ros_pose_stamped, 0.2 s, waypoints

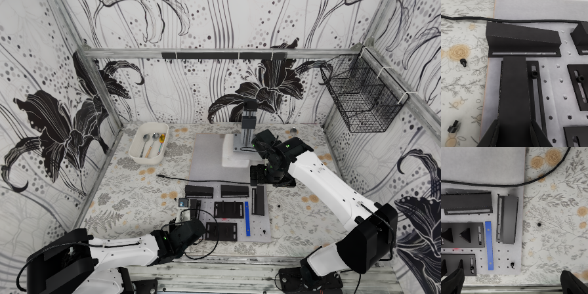R 268 -199 200, 25 -4 -97, -12 -99 1, 91. L 220 97 54, 76 -13 -64, -14 -99 4, 29. Camera -128 -11 869, 65 -3 -76, -7 -100 -2
right_pose: {position: {x: 0.2680, y: -0.1988, z: 0.2001}, orientation: {x: 0.990, y: -0.060, z: 0.128, w: 0.011}}
right_gripper: {position: 0.0907}
left_pose: {position: {x: 0.2199, y: 0.0972, z: 0.0538}, orientation: {x: 0.904, y: -0.052, z: 0.423, w: 0.048}}
left_gripper: {position: 0.0290}

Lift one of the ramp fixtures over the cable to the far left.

right_pose: {position: {x: 0.2678, y: -0.1989, z: 0.2000}, orientation: {x: 0.990, y: -0.060, z: 0.128, w: 0.011}}
left_pose: {position: {x: 0.2370, y: 0.0894, z: 0.0914}, orientation: {x: 0.899, y: -0.048, z: 0.433, w: 0.048}}
left_gripper: {position: 0.0240}
